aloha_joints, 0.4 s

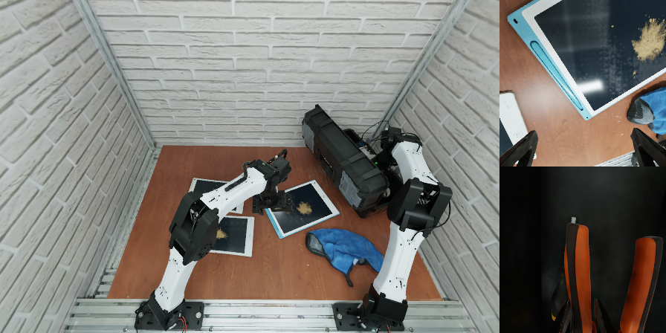R joints -16 136 129 -72 -9 -40, 491 -420 92, 22 10 -97, 42 -91 0, 22. L joints -42 124 109 -66 12 -39, 311 -32 93, -4 -26 -96, -7 -96 27, 91. Camera -53 65 800, 64 0 -77, 1 -100 1
[-0.734, 2.164, 1.896, -1.149, 0.216, -0.685, 0.98, -0.287, 2.370, 2.247, -1.262, -0.163, -0.705, 0.24]

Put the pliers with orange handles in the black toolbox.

[-0.734, 2.164, 1.896, -1.149, 0.216, -0.685, 0.98, -0.318, 2.383, 2.075, -1.024, -0.145, -0.574, 0.00]
